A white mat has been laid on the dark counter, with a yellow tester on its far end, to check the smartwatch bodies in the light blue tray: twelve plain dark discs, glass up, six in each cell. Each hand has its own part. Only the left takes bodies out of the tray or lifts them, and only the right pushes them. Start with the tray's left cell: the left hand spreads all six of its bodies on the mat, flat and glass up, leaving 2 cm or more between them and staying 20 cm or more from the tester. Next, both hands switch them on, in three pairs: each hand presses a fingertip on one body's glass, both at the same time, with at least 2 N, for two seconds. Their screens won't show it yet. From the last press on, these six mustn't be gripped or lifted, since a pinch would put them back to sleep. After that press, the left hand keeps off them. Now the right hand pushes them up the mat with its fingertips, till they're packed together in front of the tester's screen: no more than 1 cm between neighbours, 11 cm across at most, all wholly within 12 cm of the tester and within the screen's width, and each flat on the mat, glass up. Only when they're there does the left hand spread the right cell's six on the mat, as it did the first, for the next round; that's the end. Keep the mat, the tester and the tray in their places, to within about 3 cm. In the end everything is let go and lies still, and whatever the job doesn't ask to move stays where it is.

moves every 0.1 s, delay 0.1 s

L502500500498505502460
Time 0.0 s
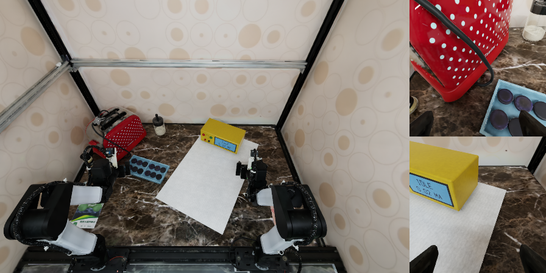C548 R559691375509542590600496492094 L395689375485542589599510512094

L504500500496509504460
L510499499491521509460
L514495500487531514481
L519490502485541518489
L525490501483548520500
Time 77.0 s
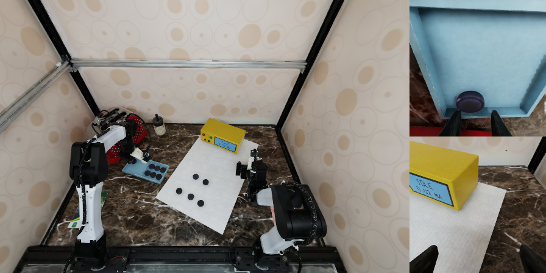C548 R559691375509542590600496492094 L404705389485599501471497404033

L502502502501503500500
L502501500500503500500
L502501499500503500500
L502501498499503500500
L502501498499503500500
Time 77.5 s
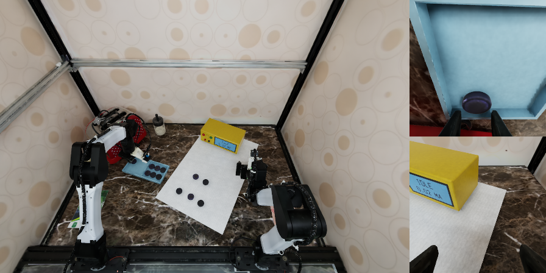C548 R559691375509542590600496492094 L404706390485599504471499404033

L501500498
L501500498
hold
hold
L501498500
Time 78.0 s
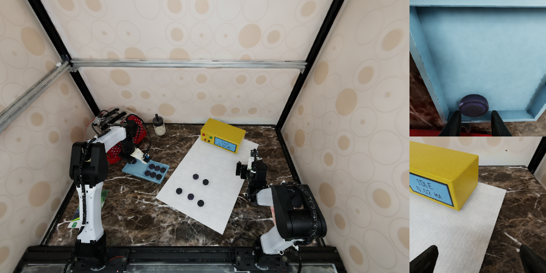C548 R559691375509542590600496492094 L404707389485599503468498405033

L501498500
L501498500
L503488501
L506479501
L505478501
L504480502
L501490501
L499497501
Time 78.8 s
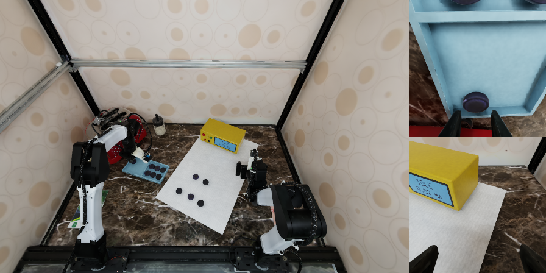C548 R559691375509542590600496492094 L406704389485599502467497406033

L499500502
L499503502
L499504501
L499504502
L499501503
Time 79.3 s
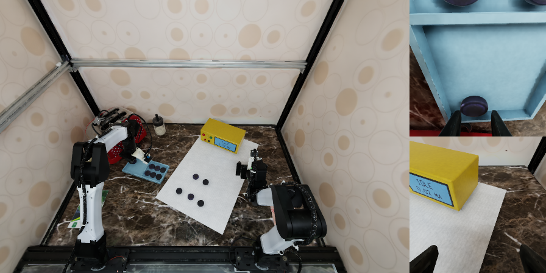C548 R559691375509542590600496492094 L406706389485599502467497406033

L499499503
L499499502
L499499502
hold
hold
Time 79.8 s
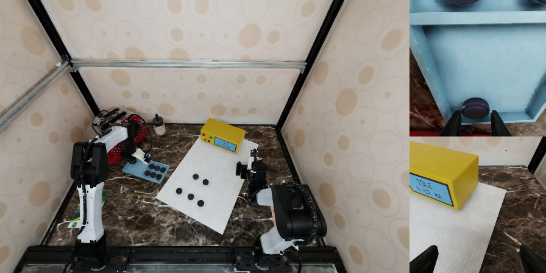C548 R559691375509542590600496492094 L406706389485599503467497406033

hold
L499502501
L499504501
L499507500
L499509499
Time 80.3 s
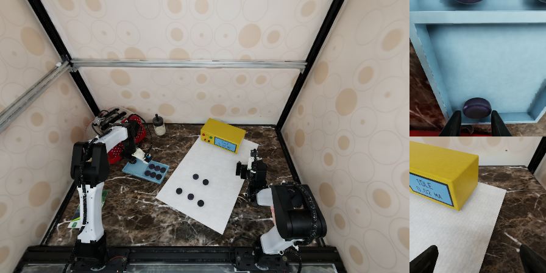C548 R559691375509542590600496492094 L406706389485599503468498405033

L499508499
L500506500
L500504501
L500504500
L499504499
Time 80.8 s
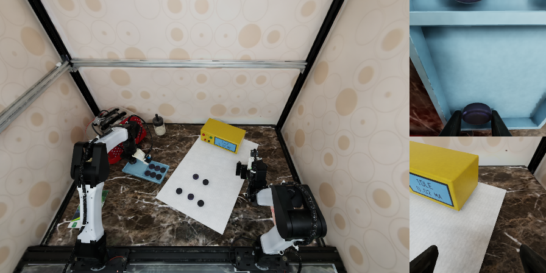C548 R559691375509542590600496492094 L406708389485599504468499405033

L500504499
L500504499
L500504499
L500504499
L500503499
L500503499
L500503499
L500503499
L500502499
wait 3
L500500500500501500489
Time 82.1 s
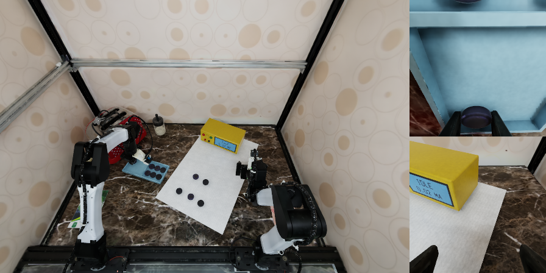C548 R559691375509542590600496492094 L406709389485599503468498405033

L500500500500501500489
L500500500500501500493
L500500500500501500494
L500500500500501500494
L500490501500501500504
L500480502
L503473501500500500500
L506467501
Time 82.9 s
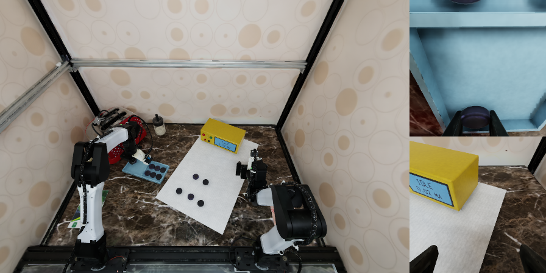C548 R559691375509542590600496492094 L406708389485599503468498405028

L525471497500495498500
L544474491500490496500
L568478487501485494500
L582483483501481492500
L587484482501477490500
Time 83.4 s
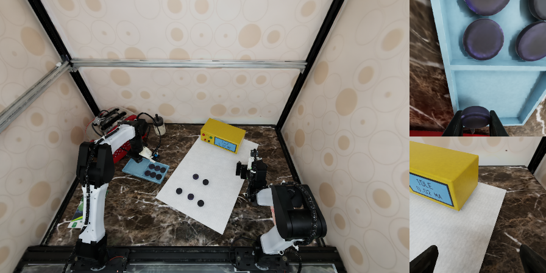C548 R559691375509542590600496492094 L419703387486599501473497404028

L586485484502474489500
L585488484501472489500
L584493482499472489500
L584497481498472489500
L584498480497472489500
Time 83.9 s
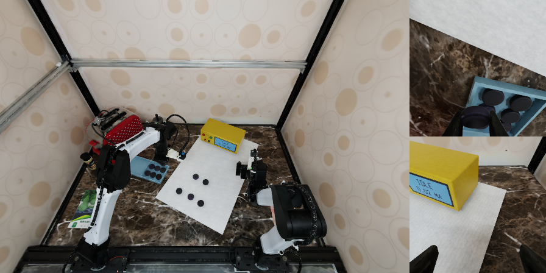C548 R559691375509542590600496492094 L453700380495600501496501400028

L571502484498475490500
L558506487498478491500
L533512492498484494500
L518514499499489495500
L508510505501492496500
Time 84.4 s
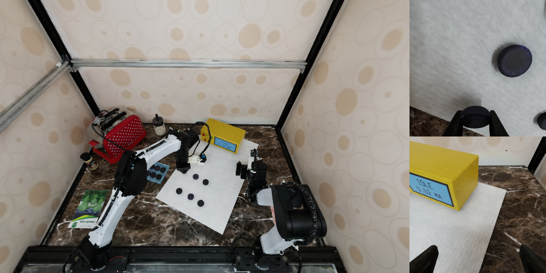C548 R559691375509542590600496492094 L477705373502600498516498401028

L506508505501495496500
L505505504501496496516
L505502504501497496516
L505500503500498497511
L505497504500498497500
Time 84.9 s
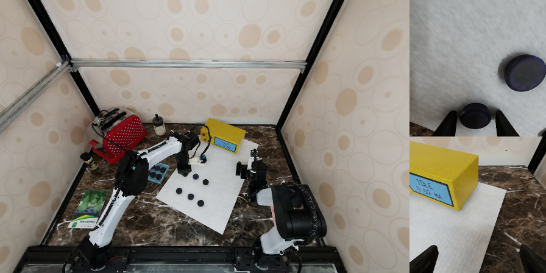C548 R559691375509542590600496492094 L477709373502600499520498402043

L505496504500498497500
L505496504501498496500
L504495504501499497500
L503496504
L501496503
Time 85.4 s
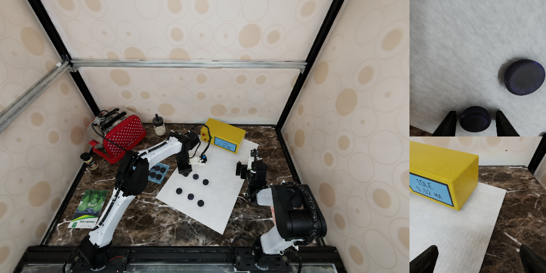C548 R559691375509542590600496492094 L478709373504600498521497402043

L501497503
hold
hold
hold
hold
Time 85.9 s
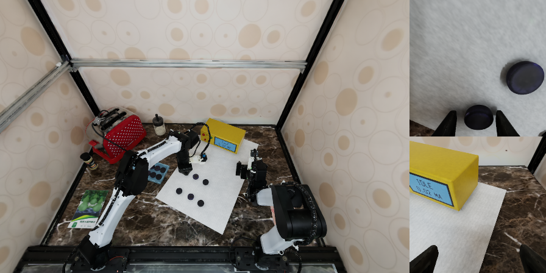C548 R559691375509542590600496492094 L479708374505600499522498402043

hold
R493500493498497498460 L500488500
R486500486496493496460 L500476500
R466500467490485491460 L499470499
R449501451485477486460 L497472496
R435506439480472482460 L494485492496504500460
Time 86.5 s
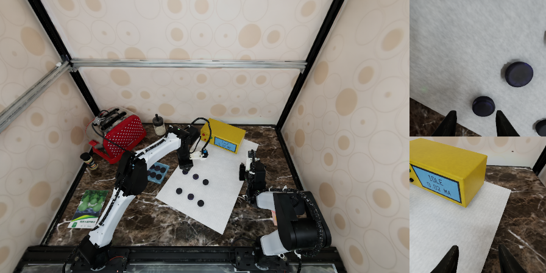C548 R556690373506544590600493497047 L480702376508600502522500402043

R433515434475470479472 L493494490495508499460
R433525434471471475489 L493500490492518494476
R435523439471472473500 L494500490491526489500
R433515449473473473500 L494500489490533485500
R433513456475474473500 L496500487490537483500
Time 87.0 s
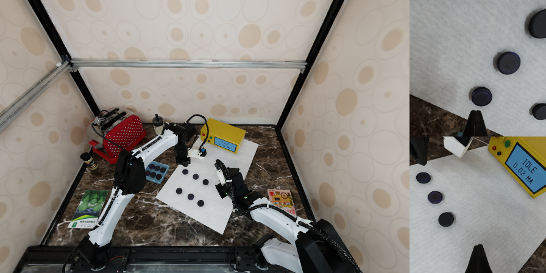C548 R522688351478563575587479544000 L479698376512599497512495401000

R431518468476474472500 L499503486491533486500
R430520476477473472500 L502506486492528488500
R431524493478473474500 L504510487495520492500
R431527502478472476500 L503512487496513495500
R451531504481477480500 L502511490497508497500
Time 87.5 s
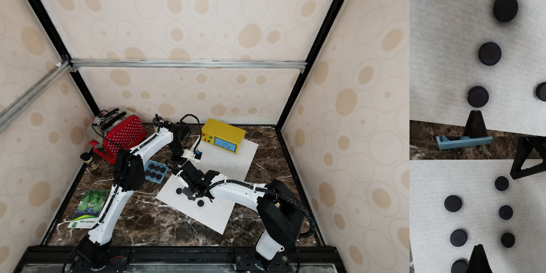C548 R484692344477587543553474581000 L477700374524595482478488403000

R469533500484480483500 L501510492498505498500
R493527490488487488500 L502505495499504498500
R501520488492491492500 L501504495499503498500
R505512488494495494500 L501501495499503498500
R504509491496497496500 L501501495499503499500
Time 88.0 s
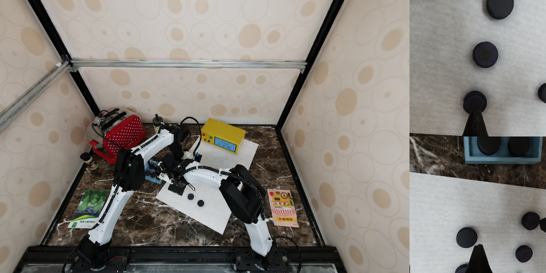C548 R472700348483594528535479591000 L477703373525595480474487404000

R505509491496497496500 L501500495499503499500
R504508492496498496500 L501499495
R504508492496498496500 L501499495
R504508492496498496500 L501499496
R503507493497498497500 L501498497
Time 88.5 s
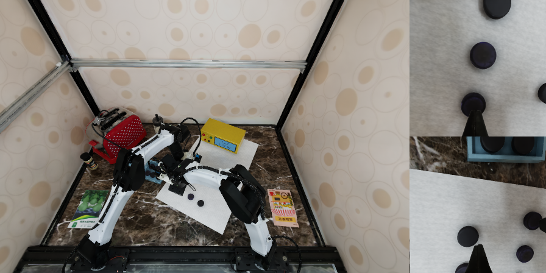C548 R472701347483595527534479592000 L477703373525595479473486405000

R502504495498499498500 L501497498
R500501497 L501497499
L500496500
L500496500
L500496500
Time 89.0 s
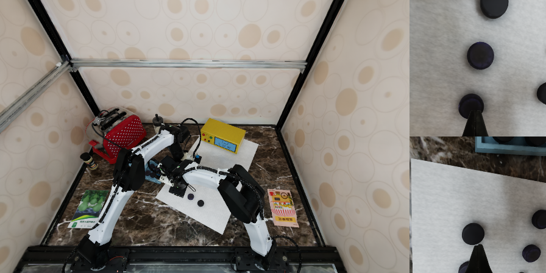C548 R473702345486596524532481593000 L477704372525594478472485405000

L500496501
L500496501
L501496501
L501496501
L500496501
L500496501
L500497501
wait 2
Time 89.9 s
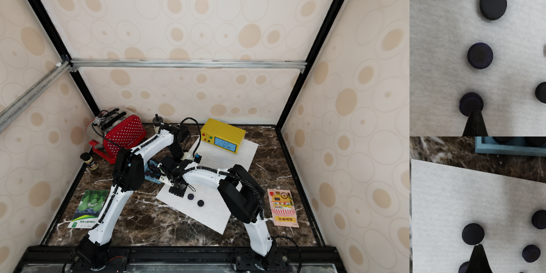C548 R473702345486596524532481593000 L477703372525594479472486405000

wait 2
R498509500 L502505500
R497519500 L504509499
R498522499 L503513499
R502521497 L500517499
R507518495 L499517498
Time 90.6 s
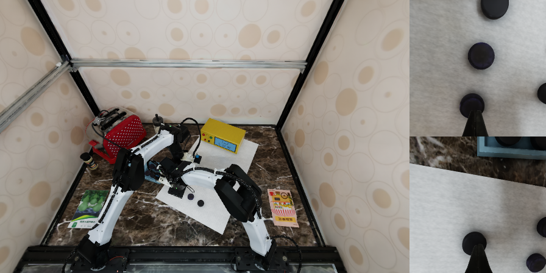C548 R471706346485596525532481593000 L477704372525594479472486405000

R507516495 L500515499
R507513495 L501511500
R508513495 L501512500
R509513493 L500511500
R509513493 L500511500
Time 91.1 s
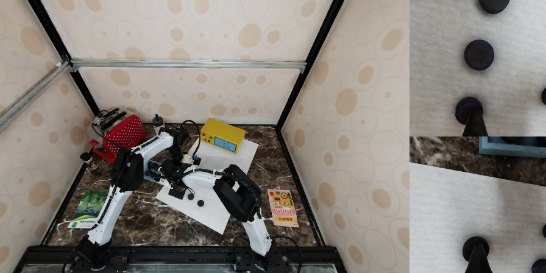C548 R471708346484595526532480593000 L477706371526594479472487405000

R509513493498500498500 L500511500
R509513493498500498500 L500511500
R509513493498500497500 L500511499
R509513493498500497500 L500511499
R509513493498500497500 L500511499
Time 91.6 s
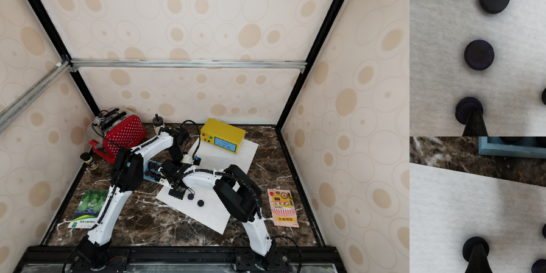C548 R471708346483595526532480593000 L477706371526594479472487405000

R509513493498500497500 L500510499
R509513493498500497500 L500510499
R510513493498500497500 L500510499
R510513493498500497500 L500510499
R509513493497500497500 L500510499
R509512493497500497500 L500510499
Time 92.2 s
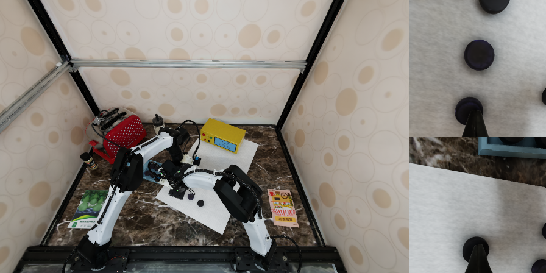C548 R471708346483595527532480592000 L477706371526594480472487405000

R510513493497500497500 L500510499
R509513493497500497500 L500510499
R509513493497500497500 L500510499
R509513493497500496500 L500510499
R509513493497500496500 L500510499
R509513493497500497500 L500510499
R509512493497500497500 L500510499
R510513493497500496500 L500510499
R509513493497500496500 L500510499
R510513493497500496500 L500510499
R509513493497500497500 L500510499
R510513493497500497500 L500510499
R509501493497500497500 L500498499
R509490493497500496500 L500487499
R510477493497500496500 L500475499
R509464494497500497500 L501463500
R515465491 L511471493498497500500
R522468488 L520484484495494501500
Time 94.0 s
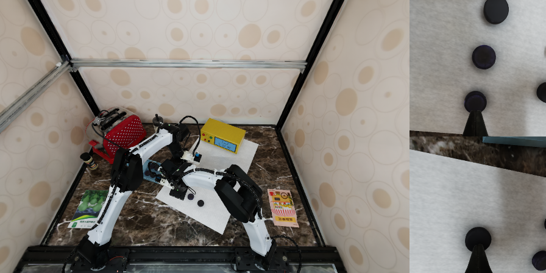C548 R473706344487596524531481593000 L478699374528595483472491404000

R534479482 L531501475493492501500
R542492478 L540504473494490499500
R531502484 L532510481496491499500
R517505495502500503500 L519513490498492498500
R504502504503501504500 L509506501500494498500
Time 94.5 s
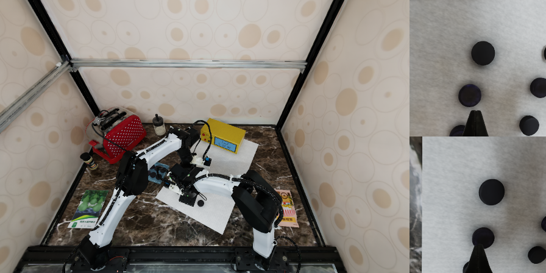C548 R485704335489597522530483594000 L490702364527594479477485404000

R500499506503501505500 L503501506501495498500
R499494507503501504500 L503492509503497497500
R501494505502501503500 L502491507502498498500
R502494504 L500491504
R503494503 L499491504
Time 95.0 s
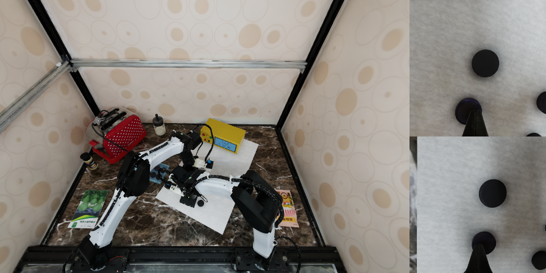C548 R485706336487596523531482593000 L492705364529594480480485403000

R504494503 L499491504
R504494503 L499490504
R503494503 L499491504
R501494502 L500491504
R500494501 L500493502
R500497500 L500495500
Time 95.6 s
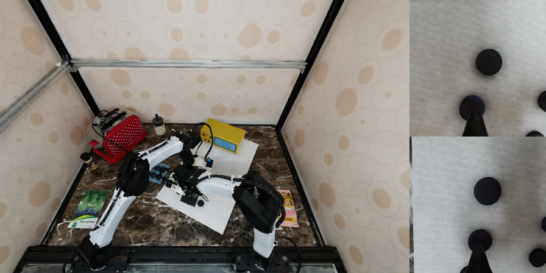C548 R486705337486596524532481593000 L492704365530594481481486403000

L500497498
L500497498
L500497499
L500498500
L501497500
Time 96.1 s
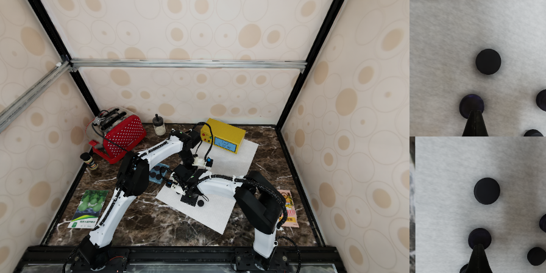C548 R486704337485596524532481593000 L492704365530593480482486403000

L501498500
L501498500
L501498500
L501498500
L501498500
L501498500
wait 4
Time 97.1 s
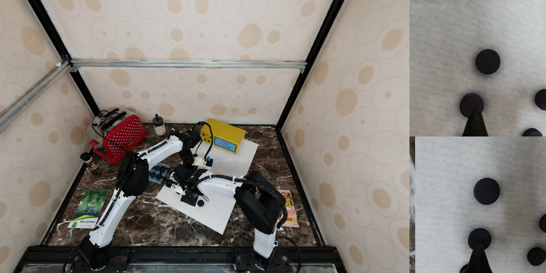C548 R486704337485596524532481593000 L492703365530593481482486403000

hold
R501505503 L501504500
R503510506 L502508499
R504514504 L501512498
R504517501 L499516498
R503518497 L498517498
R502518496 L498515498
R501514497 L499512499
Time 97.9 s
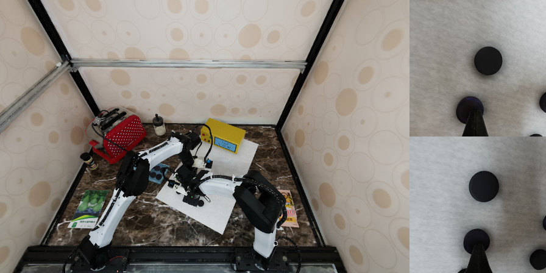C548 R488708337485596525533481593000 L491706364530593480482485403000

R500512498 L499511499
R502512496 L499511499
R503512495498499498500 L498511498
R504512495498499498500 L498511498
R504512495498499497500 L498511498
